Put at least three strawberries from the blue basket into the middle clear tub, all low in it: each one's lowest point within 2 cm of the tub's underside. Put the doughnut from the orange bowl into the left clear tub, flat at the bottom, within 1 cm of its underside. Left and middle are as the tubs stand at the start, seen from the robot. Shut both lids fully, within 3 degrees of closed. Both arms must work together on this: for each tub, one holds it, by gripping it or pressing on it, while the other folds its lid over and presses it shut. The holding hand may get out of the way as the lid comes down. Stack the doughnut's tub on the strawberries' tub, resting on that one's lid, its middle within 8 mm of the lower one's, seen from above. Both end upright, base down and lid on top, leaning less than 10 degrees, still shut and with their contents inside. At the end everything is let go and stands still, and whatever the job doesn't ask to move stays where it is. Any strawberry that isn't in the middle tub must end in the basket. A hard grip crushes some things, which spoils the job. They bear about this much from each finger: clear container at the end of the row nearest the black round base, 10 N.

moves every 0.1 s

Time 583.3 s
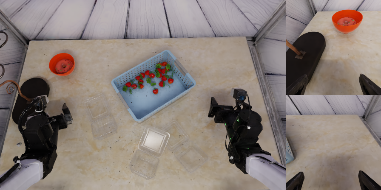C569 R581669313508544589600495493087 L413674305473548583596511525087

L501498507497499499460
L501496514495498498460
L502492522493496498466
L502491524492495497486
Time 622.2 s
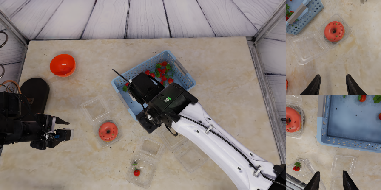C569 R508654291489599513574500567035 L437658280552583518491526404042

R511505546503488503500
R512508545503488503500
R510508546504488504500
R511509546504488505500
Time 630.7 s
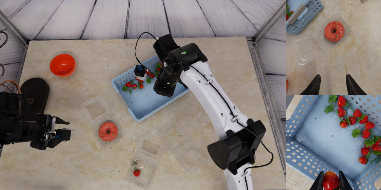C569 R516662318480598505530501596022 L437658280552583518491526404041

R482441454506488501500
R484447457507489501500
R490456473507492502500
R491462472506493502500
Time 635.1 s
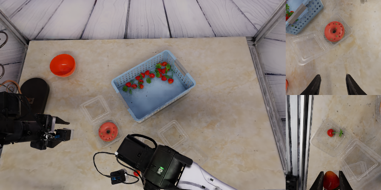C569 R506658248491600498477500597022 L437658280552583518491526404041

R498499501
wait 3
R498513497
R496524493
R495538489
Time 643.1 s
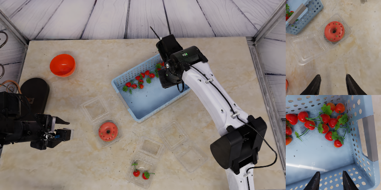C569 R529668333503597526595489528034 L437658280552583518491526404041

R512502511501508498500
R511501510501507498500
R510501511502506497500
R511502511501506497500
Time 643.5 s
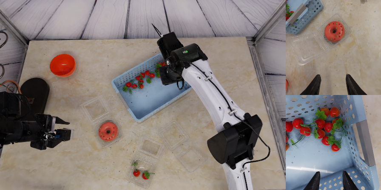C569 R530669336504596526597490523034 L437658280552583518491526404041

R511502510501506497500
R512502510501506497500
R512502509501506497500
R511501506501505497500
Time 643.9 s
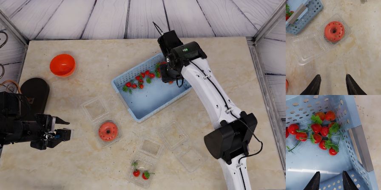C569 R531670338505596527598490519034 L437658280552583518491526404041

R510500504501503497500
R509499501500502497500
R508499502500502497500
R508499502500502497500
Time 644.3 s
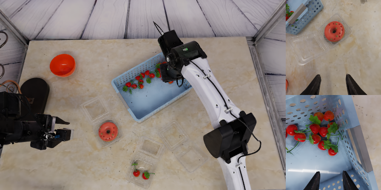C569 R531670339506596526598489518034 L437658280552583518491526404041

R508499502501502497500
R507500501
R505500500
R503499500
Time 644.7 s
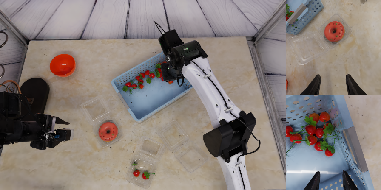C569 R533670339508596527598487516034 L437658280552583518491526404041

hold
hold
hold
R499498500
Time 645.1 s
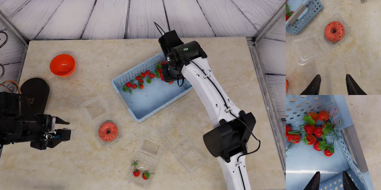C569 R533670339509596526598486516034 L437658280552583518491526404041

R499497501
R499497501
R499497501
R499497501
R499497501
R499507503501497501500
R498517506501494501500
R498526508501490501500
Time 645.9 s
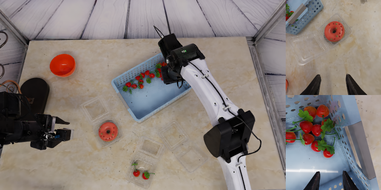C569 R534676338510597524597485518034 L437658280552583518491526404041

R496522512503488502500
R494513514504489503500
R492507514505491504500
R492506512505493504500
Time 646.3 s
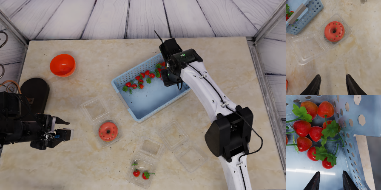C569 R534683341507596525596486525034 L437658280552583518491526404041

R494507507503495503500
R495507504502496502500
R495504505503497502500
R496505504502498502500
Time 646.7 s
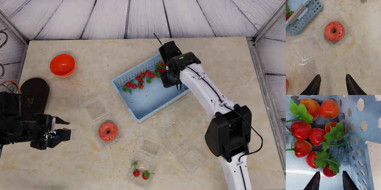C569 R534687341507596526595486527034 L437658280552583518491526404041

R496502503502498502500
R496501504502498502500
R496503503501498502500
R497505502
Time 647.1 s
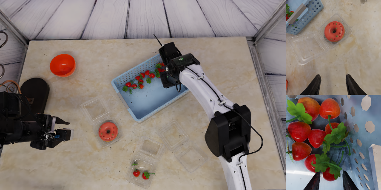C569 R533688342506596527595486527034 L437658280552583518491526404041

R497506501
R497506501
R497503501
R497503500
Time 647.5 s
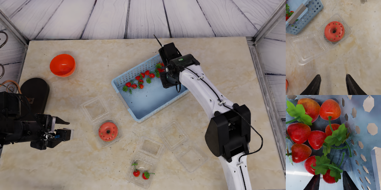C569 R533689342506596528595486527034 L437658280552583518491526404041

R498504500
R498503500
R498503499
R498503499
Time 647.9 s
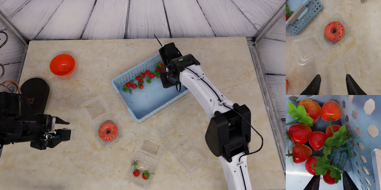C569 R533689342505596528595487528034 L437658280552583518491526404041

R499503499
R499503499
R499503499
R499503499
R500503499
R500503499
R500503499
R500502499
R500503499500500500495
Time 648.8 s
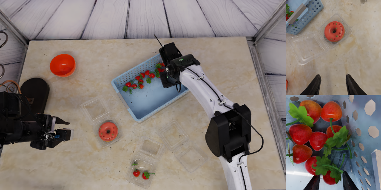C569 R533689342505596528595487528034 L437658280552583518491526404041

R500502499500500500495
R500502499500500499494
R501502499499500499494
R501502499499500499494
